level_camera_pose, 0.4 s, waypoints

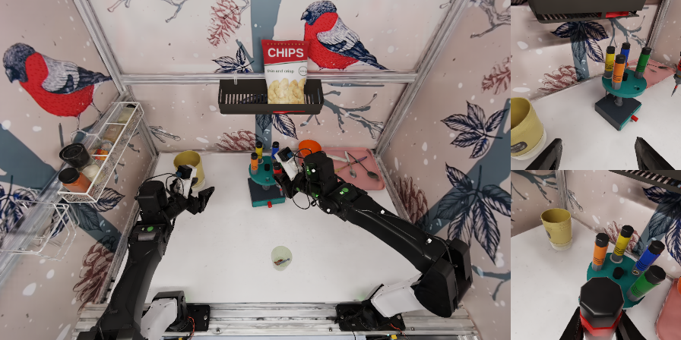R 75 599 494, -59 44 68, 72 -10 69, 26. L -171 613 458, 53 26 81, 83 0 -55, 64. Camera 885, 0 76 65, 100 0 0
R519650374441544568572490569026 L457653365553526581583500445064

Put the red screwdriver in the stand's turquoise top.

R514642386442528576579495561000 L457653365553527581584500445065
